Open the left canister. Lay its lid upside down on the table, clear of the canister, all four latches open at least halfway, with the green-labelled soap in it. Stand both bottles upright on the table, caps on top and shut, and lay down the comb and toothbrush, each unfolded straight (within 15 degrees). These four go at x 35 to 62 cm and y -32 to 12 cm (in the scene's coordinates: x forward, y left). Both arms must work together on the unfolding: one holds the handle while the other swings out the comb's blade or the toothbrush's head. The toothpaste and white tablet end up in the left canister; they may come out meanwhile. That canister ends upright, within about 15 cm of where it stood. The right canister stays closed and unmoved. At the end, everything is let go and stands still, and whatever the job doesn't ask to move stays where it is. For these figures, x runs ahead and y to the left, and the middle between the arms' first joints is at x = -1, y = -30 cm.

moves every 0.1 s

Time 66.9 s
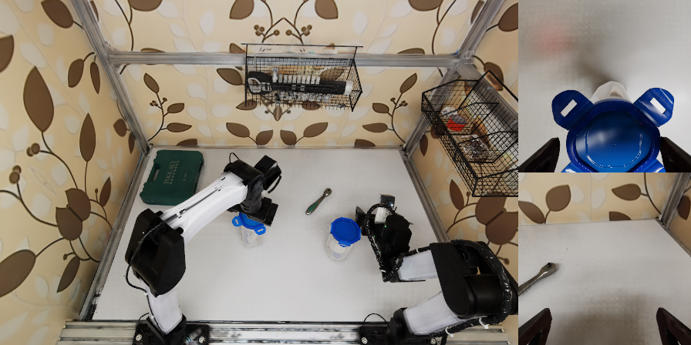C550 R596696377509533594600502490095 L498682362501597522593507465094

L499514499499498502500
L497514498498498503500
L497513498498498504500
L496513497498498504500
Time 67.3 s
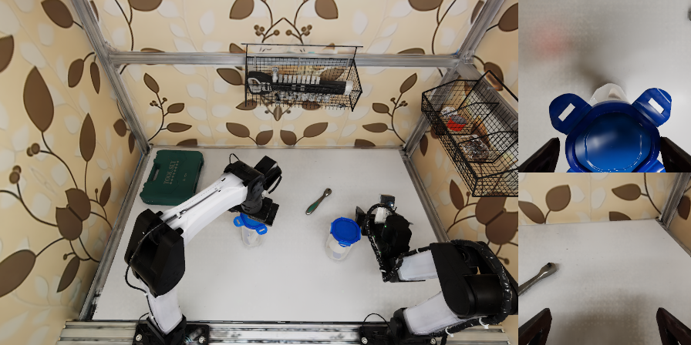C550 R596696377509533594600502490095 L498682362503597523593506465094

L496513497498498504494
L496513498498498504494
L496511498498499504488
L500502500500499501488
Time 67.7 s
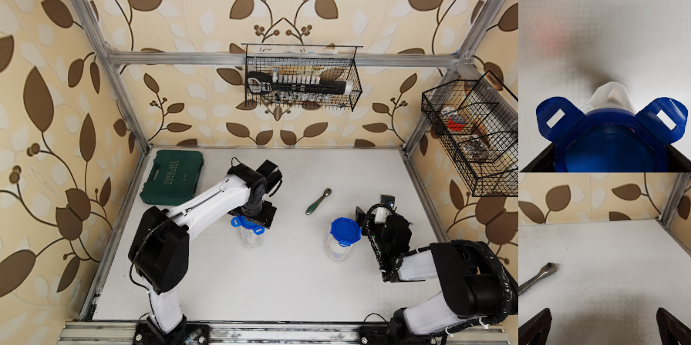C550 R596696377509533594600502490095 L497686362499598521594508466086

L500496501501499500488
L500496501501500500494
L500496501501500500494
L500496501501500500494
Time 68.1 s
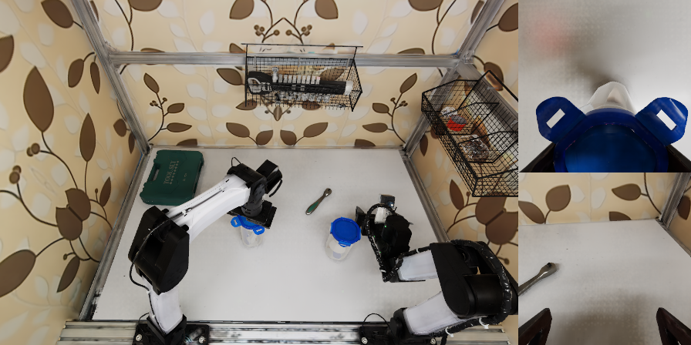C550 R596696377509533594600502490095 L497686362499598521594508466086

L500496501501500500504
L500496501
L500496501
L501497501
L501497500
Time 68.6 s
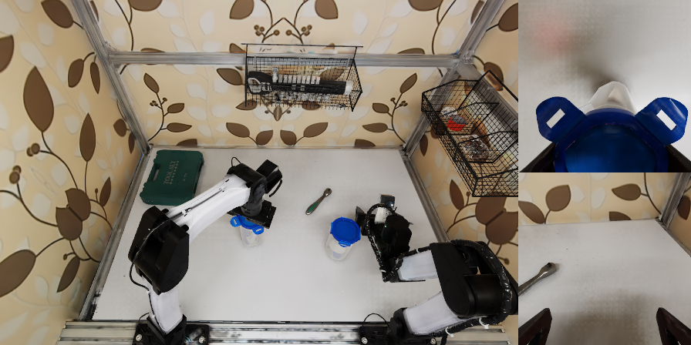C550 R596696377509533594600502490095 L497686362498598521594510467086

L502497500
L502498500
L502498501
L502498501
L502498500
L502499500
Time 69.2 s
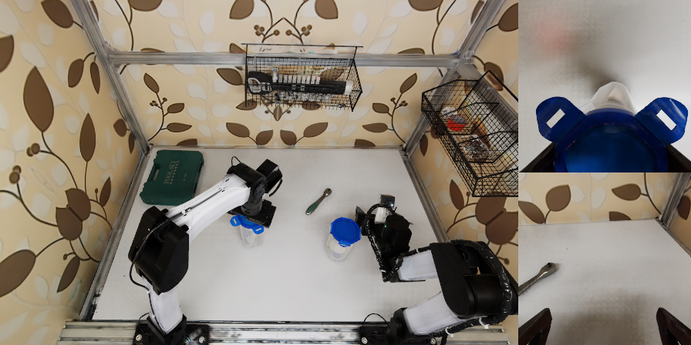C550 R596696377509533594600502490095 L497686362498598521594510467086

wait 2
R502506498495498500500 L501493497499501499500
R505512496490496500500 L500487495497502499500
R514502497489498501500 L507474500500503494500
R522488500490500501500 L514465504503505488500
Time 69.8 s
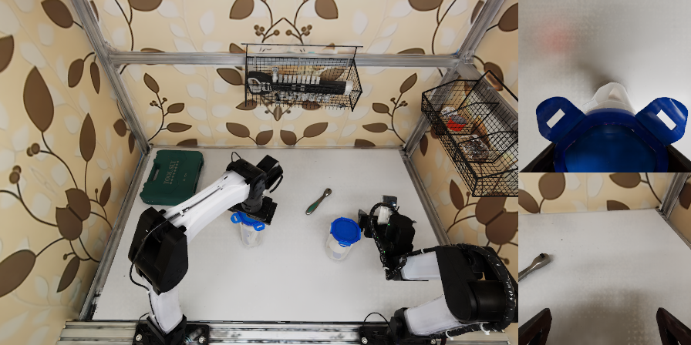C550 R600697376509540591599501490095 L498681363500597523594508466086

R517463504495501501500 L514461504505506482500
R510450504498500500500 L512458503507507477500
R496449501497498502500 L510456504509507474500
R488454499496497504500 L511457509511507472500
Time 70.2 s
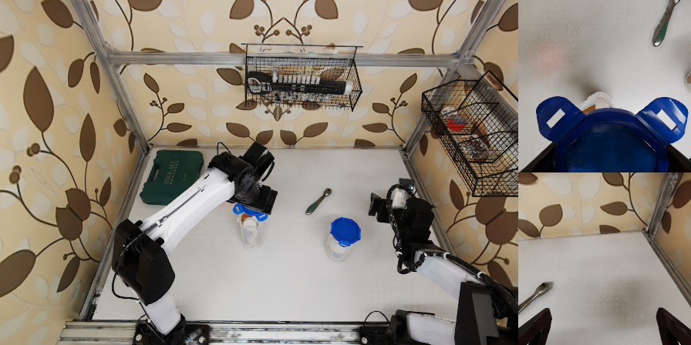C550 R604677379511535593599502487095 L500667364520593531593492463086

R478468496492495510500 L514464509511508472500
R470478494490493516500 L517468510511509472500
R464488493487491522500 L518473511512509472500
R461491492486491527500 L518473511514509471500
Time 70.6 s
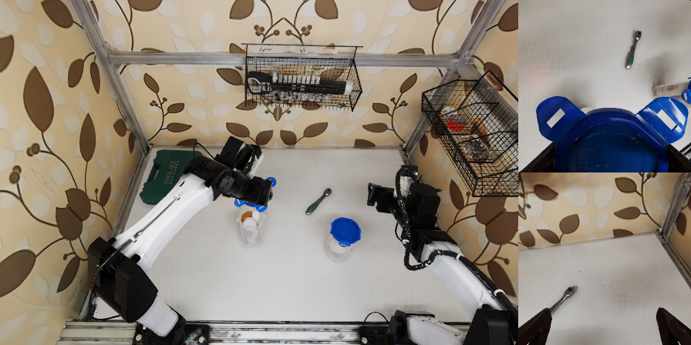C550 R597667379500541591599515493095 L502658366543582538587474458086

R456493491484491529500 L517475511515509470500
R452494490484490530500 L516474511516510469500
R449494489482490530500 L516474512517510469500
R449495489480491529500 L516474511518510469500
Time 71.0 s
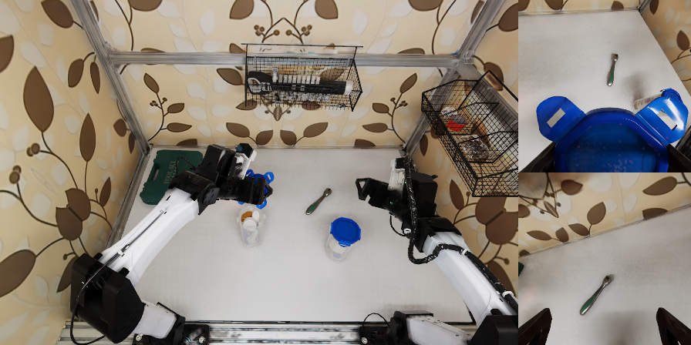C550 R584663378480549585592540499095 L503656368563564544577458452086

R449494489478491529500 L515473510519510469500
R449491489478492528500 L514471509519509468500
R450490489477492527500 L512468508520509468500
R450490488476492526500 L510465506521509468500
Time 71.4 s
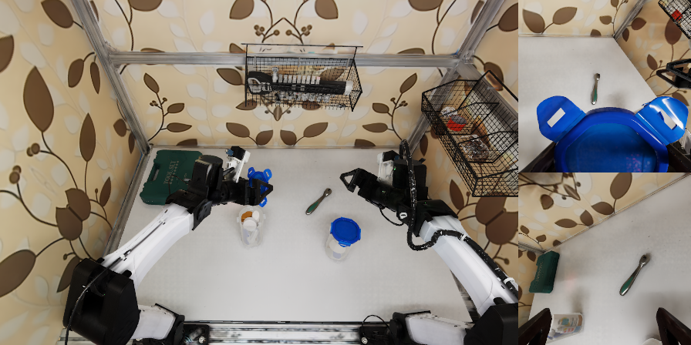C550 R569659377460555573579562496095 L505656371578542547563445445086

R451491487474493525500 L508462503522510468500
R451492486473493524500 L506460501523510468500
R451490486472493523500 L505461499523510469500
R451489486471493523500 L504466497522510470500
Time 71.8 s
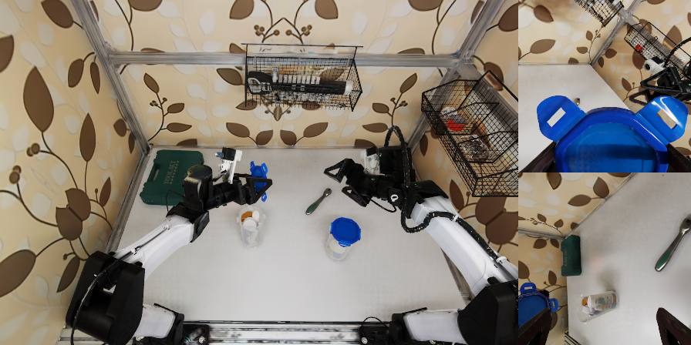C550 R555656376443559557564576486095 L506651372587512548544439435086

R451488486470493521500 L503481497517509474500
R452488484470493520500 L502493497514508477500
R452489483468493519500 L501499498510507483500
R454490482467493517500 L500502498507505487500
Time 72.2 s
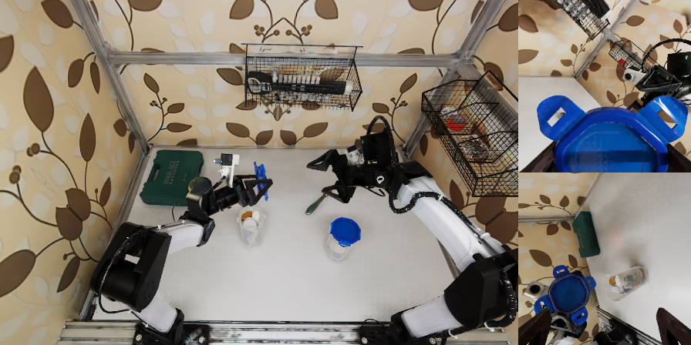C550 R542652374430559540551581471095 L508653374589494545531435431086

R454488484466492516500 L499495495508504491500
R453487484466492515500 L497492493508503494500
R453485489470492513500 L497494492507503497500
R453485492473493512500 L498497492505503498500
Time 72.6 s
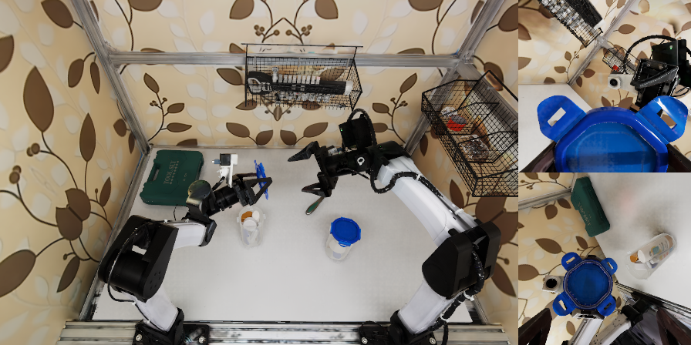C550 R526647374418555517542577451095 L508652375589486543525436428086

R456492494479494509500 L498501493503503499500
R458500494482495507500 L498503494503502500500
R468508490486495504500 L498504496
R475510490490496502500 L498503498
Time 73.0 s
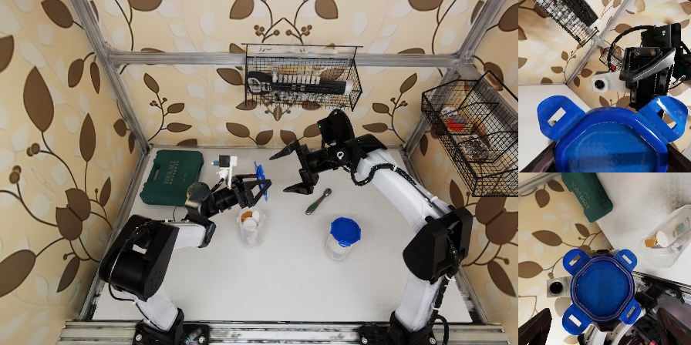C550 R515647374415552506540572443095 L508652374590485541523436426086

R485506493494497502500
R491501495496498502500
R494502497497498502500
R495503497497498501500
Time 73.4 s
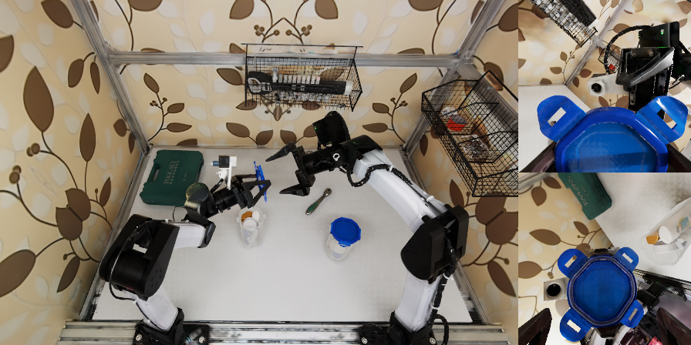C550 R512648373415552504540570441095 L508652373590484541523437425086

R495503497497498501500
R495503496497498501500
R496503497498498501500
R497501497
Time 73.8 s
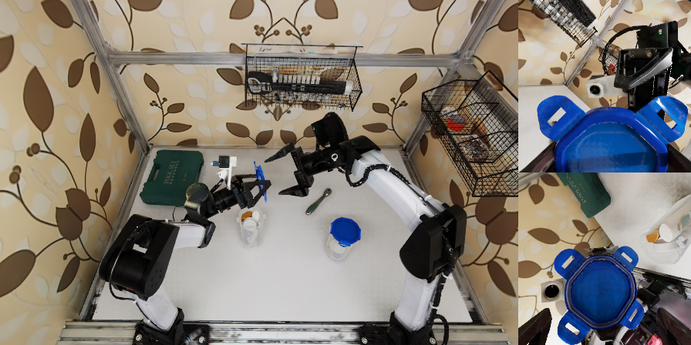C550 R511648372414551503540570440095 L508652373590484541523438425086

R499500498
hold
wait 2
R497502500
R493502501
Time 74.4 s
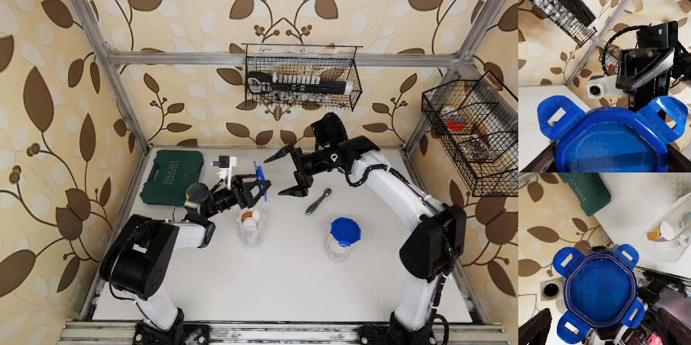C550 R510648372414551501540570441095 L508652373590484541523438425086

R488504502
R484506503500500500500
R485506504
R487504505
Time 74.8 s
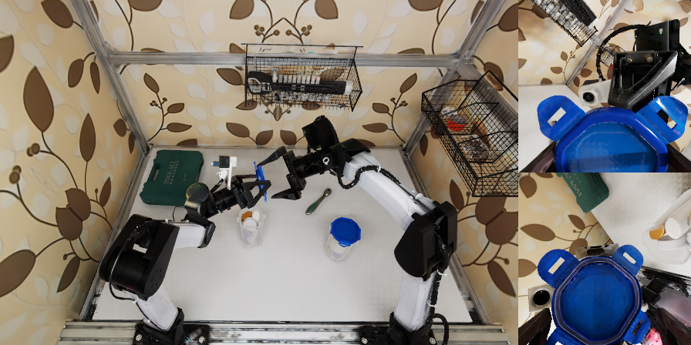C550 R505651371414550498541569440095 L508652373590485541523438425086

R493503505503502501500
R497504505503503501500
R499507504503504502500
R499506502503505503500
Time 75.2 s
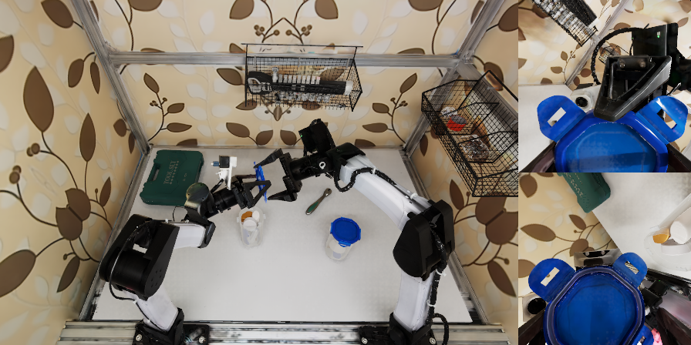C550 R504653371413549499540570440095 L508652373590485541523438425086

R498499502505507506500
R497493500506508509500 L500495500
R497489500507509510500 L500492500
R496488502507509511500 L500492501
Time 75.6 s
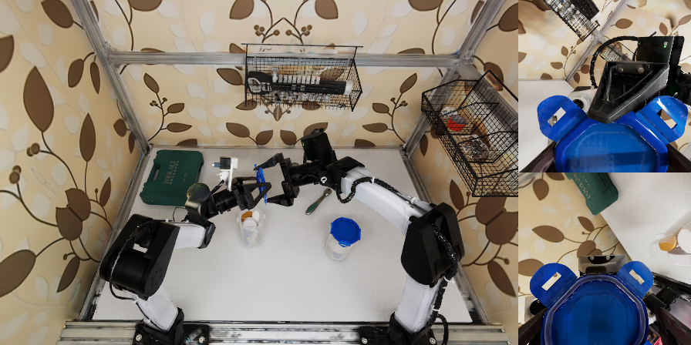C550 R502656372409541506530574440095 L508654373591487540523436427086

R496487503506508509500 L499492501503499499500
R496486503505507508500 L499492501
R498486503504506505500 L499493501
R501486502504505503500 L500494501
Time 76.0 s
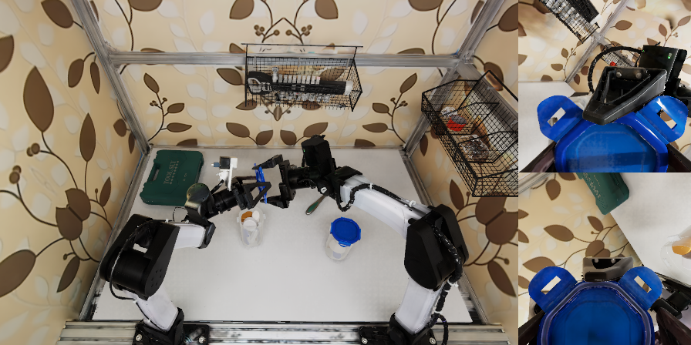C550 R500656372407535510523577441095 L508653373590486540523437426086

R503486501504504502500 L500495500
R504488501504503501500 L500497500
R505489500503503501495 L501498500
R504490500503503501495
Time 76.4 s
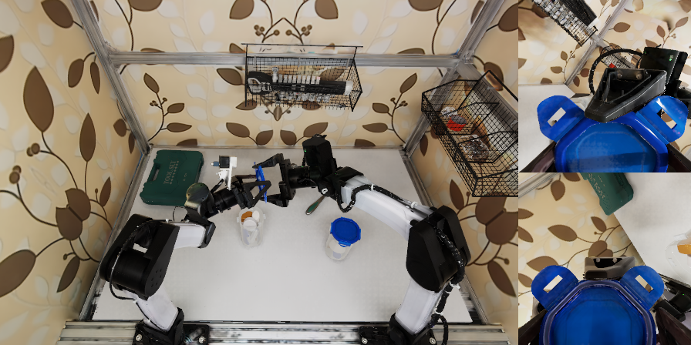C550 R501654372407534513521578442092 L508652373590485540523438425086

R503493500502502501490
R502497501501501500490
R500500501500500500490
R500501501500500500490
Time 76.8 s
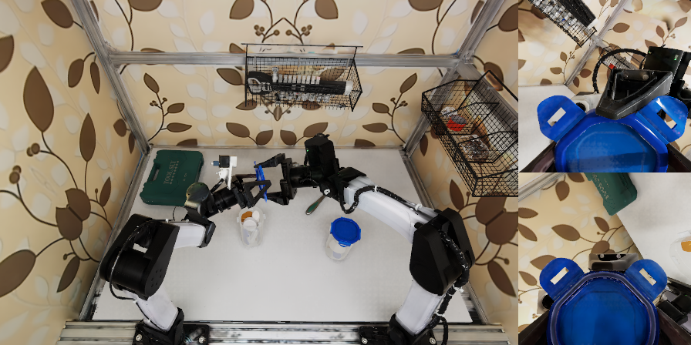C550 R501653372407533514520579442086 L508652373590484540523438425086

R500501501500500500495 L500502499
R500501501500500500495
R500501501500500500495
R500501501500500500505
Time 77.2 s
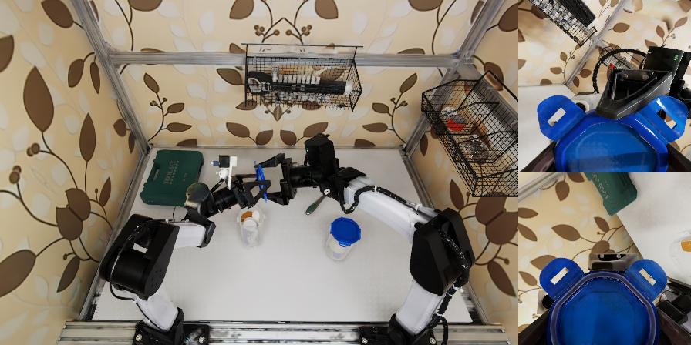C550 R501653372407533514520579442086 L508652373590484540523438425086

hold
hold
hold
hold
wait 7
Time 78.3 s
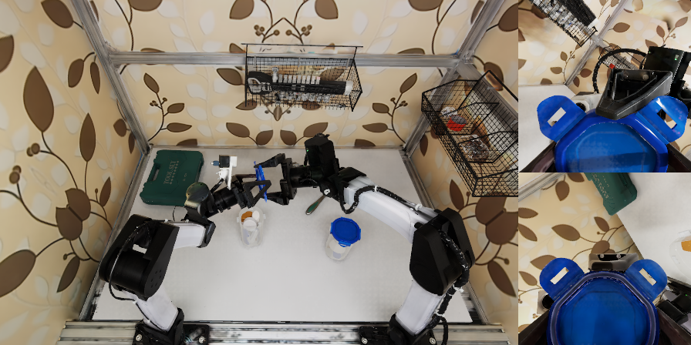C550 R501653372407533514519579442086 L508652373590485540523438425086

L500502500499500500514
L500502500499500500510
L500501500499500500507
hold
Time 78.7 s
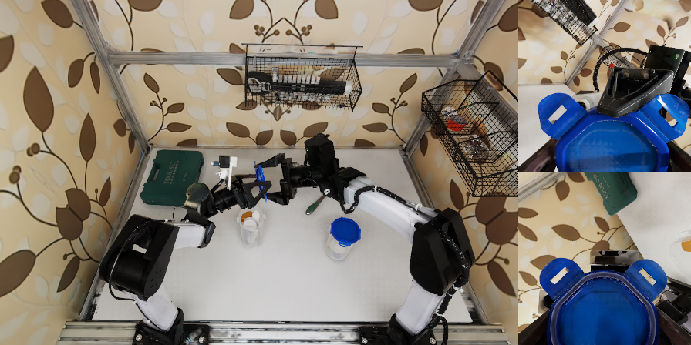C550 R501653372407533514520579442086 L508652373590485540523438425094

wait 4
L501500499500501499500
L501499497500503499500
L496502493499504500500
L490506489498504502500
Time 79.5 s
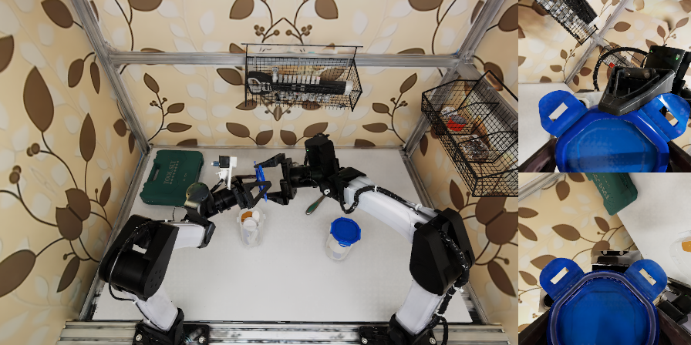C550 R501652372407533514519580443086 L507653373590486540523436426094

R501504500503499498500 L479520487493504507500
R502507500505498496500 L471532486489504512500
R506515502513497490500 L464530487490503518500
R509523504519496486500 L460527487492502523500
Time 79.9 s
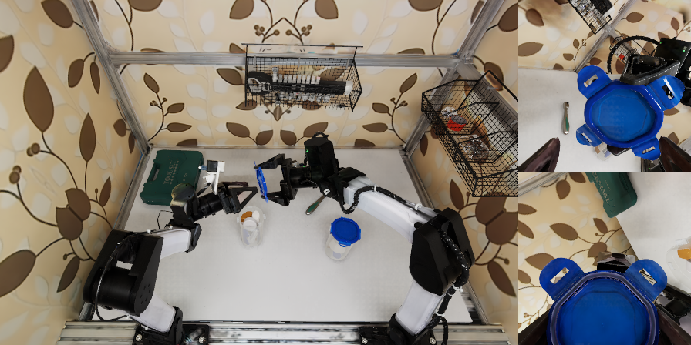C550 R502654373408536515524583450086 L496658370590498543531434432094

R514531507525494480500 L459524487494502525494
R517537508528492477500 L459525487495503526494
R521539508530490474500 L460531489493503527490
R523538508531489472500 L460537488491503527493
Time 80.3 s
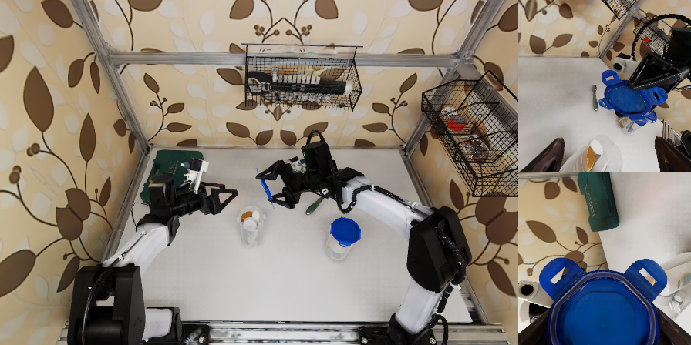C550 R506665374415549520545586476086 L481661370585522547550443435084

R524533508531487471500 L460535487490503527493
R524529508530485470500 L459531488491503527500
R524525507528483469500 L457527491492502527493
R525520507527481468500 L455528494491501528495
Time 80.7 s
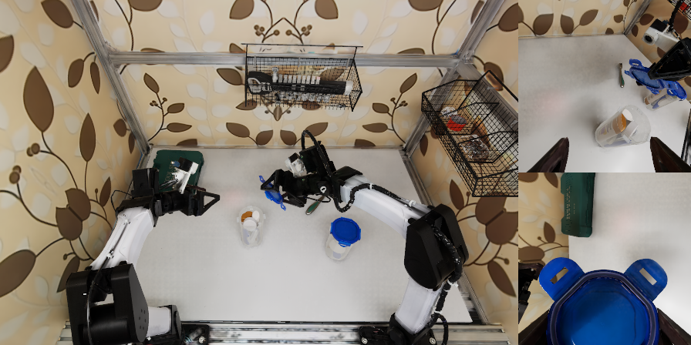C550 R512674377428565525568573508086 L466666370575546548566455439076

R523509511527480469500 L454529494490500528493
R521502514528480470500 L454526495490500528500
R518505515527480472500 L453525496491500528493
R517513512525480472500 L452524497491500528500
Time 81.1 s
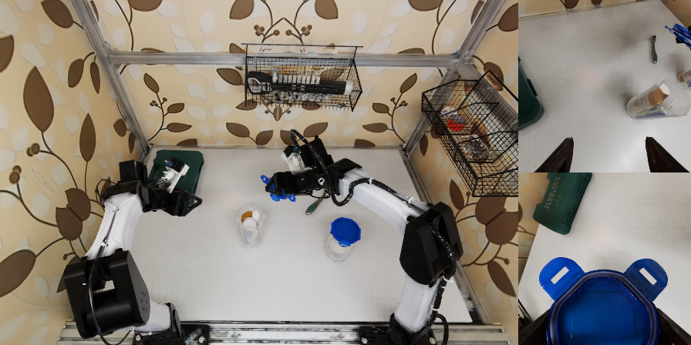C550 R517675382441574533580546539086 L452672371558567546578471444068

R517529512521481473500 L450523498491499528494
R515539513519481473500 L449521498491498528500
R514553511516482475500 L452519499491498525493
R513565508514483475500 L455517501491498523495
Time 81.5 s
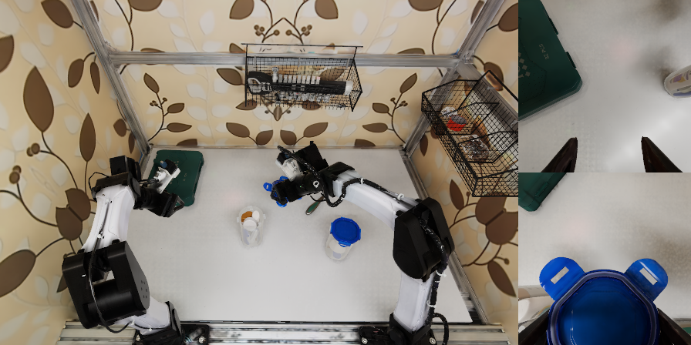C550 R521687386454580538578517560086 L437677371536583543585490448060

R511570503509486479500 L465515501493499517500
R507568501507489483500 L474512501494500512500
R503554499504492490500 L484508499495500507500
R501543497502495494500 L491505501497501504500
